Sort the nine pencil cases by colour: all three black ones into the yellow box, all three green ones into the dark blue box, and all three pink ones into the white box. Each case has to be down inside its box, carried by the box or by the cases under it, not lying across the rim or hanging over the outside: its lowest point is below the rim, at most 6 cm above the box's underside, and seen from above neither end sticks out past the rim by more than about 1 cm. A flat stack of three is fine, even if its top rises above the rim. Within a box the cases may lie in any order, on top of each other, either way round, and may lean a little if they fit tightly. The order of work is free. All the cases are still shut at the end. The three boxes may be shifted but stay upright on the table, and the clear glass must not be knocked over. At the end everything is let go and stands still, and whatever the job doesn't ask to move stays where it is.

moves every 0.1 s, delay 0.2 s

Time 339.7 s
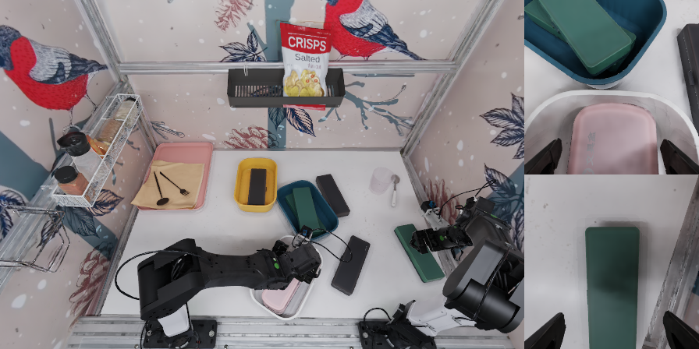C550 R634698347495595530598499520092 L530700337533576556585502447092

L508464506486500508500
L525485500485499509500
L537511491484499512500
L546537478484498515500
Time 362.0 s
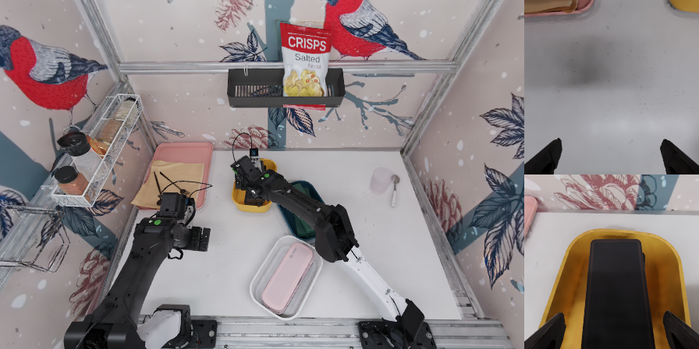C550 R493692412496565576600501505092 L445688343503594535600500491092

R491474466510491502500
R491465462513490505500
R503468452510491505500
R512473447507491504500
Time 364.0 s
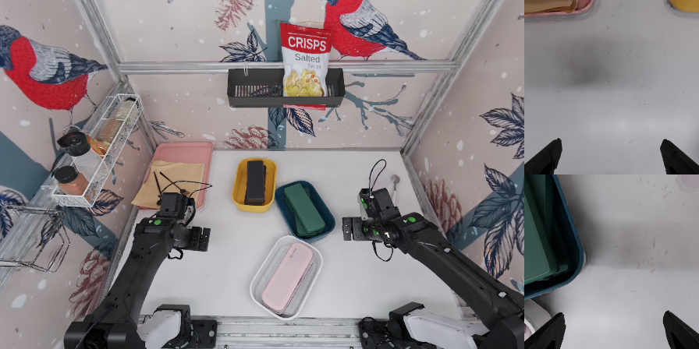C550 R580683351498588548600501503092 L445688343503594535600500491092

R524513482488495499500
R515512487491496500500
R505510490493496501500
R499509492494496502500
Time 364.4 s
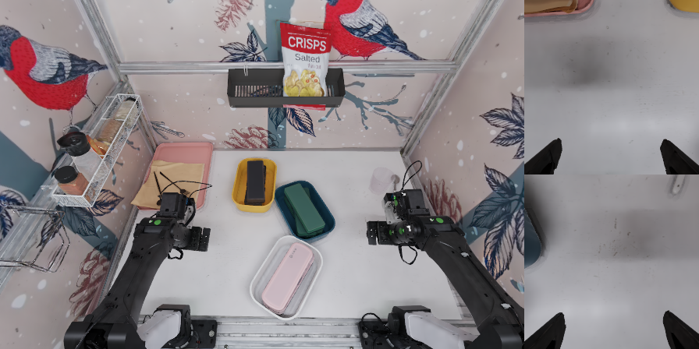C550 R596685346503592540600497498092 L445688343503594535600500491092

R495509492494496503500
R495509493494497503500
R495509493494497503500
R495509493494497503500
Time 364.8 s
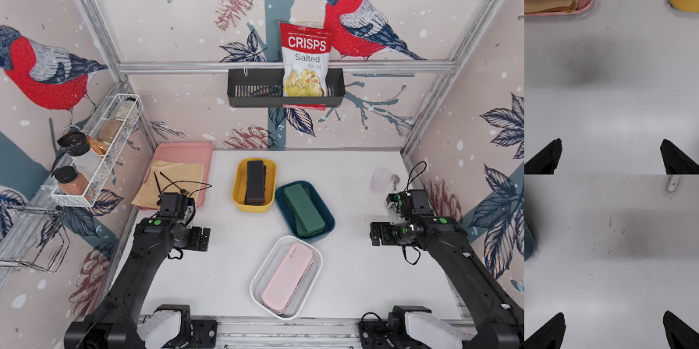C550 R598685346504592539600496499092 L445688343503594535600500491092

R496509494495498502500
R497507495496499502500
R498505497497499501500
R499502499
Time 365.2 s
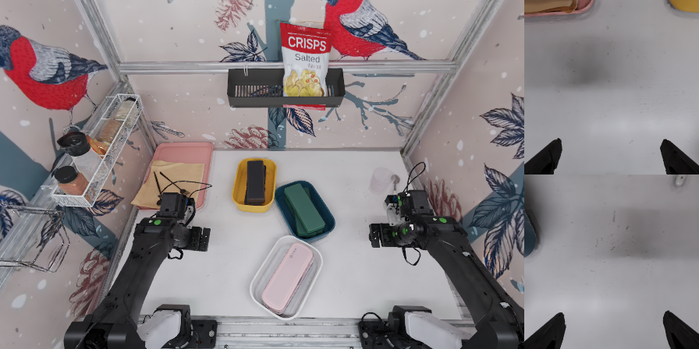C550 R597686345501593536600498501092 L445688343503594535600500491092

hold
hold
hold
hold
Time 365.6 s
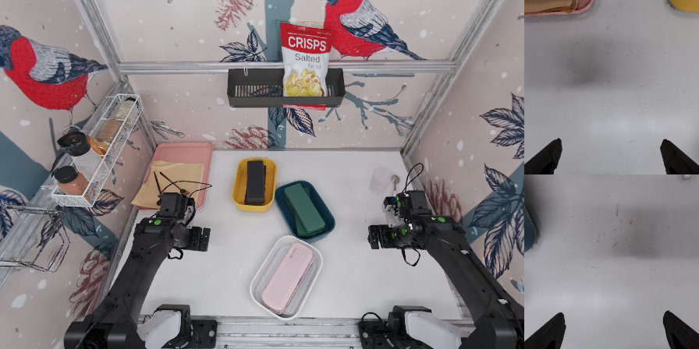C550 R597688344500594534600499502092 L445688343503594535600500491092

hold
hold
hold
hold
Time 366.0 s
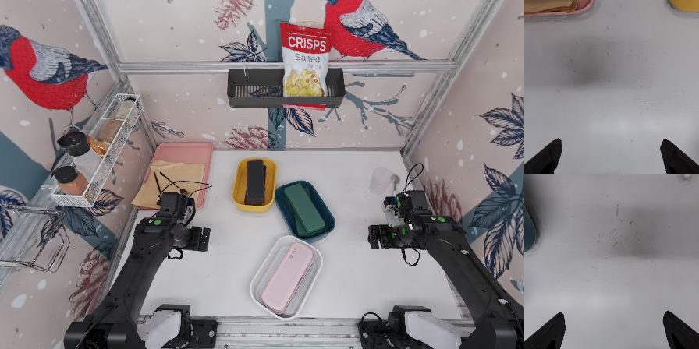C550 R597688344500594534600499502092 L445688343503594535600500491092

hold
hold
hold
hold
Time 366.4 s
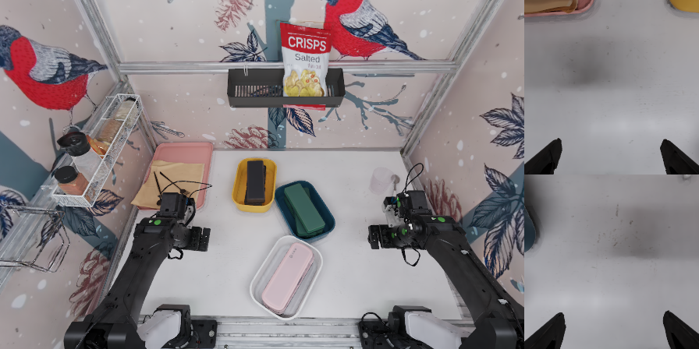C550 R597688344500594534600499502092 L445688343503594535600500491092

hold
hold
hold
hold
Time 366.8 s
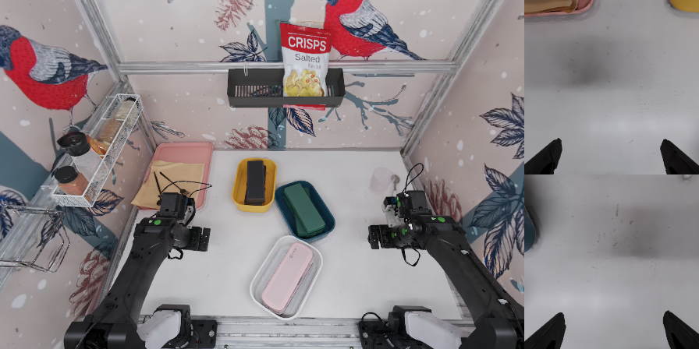C550 R597688344500594534600499502092 L445688343503594535600500491092

done
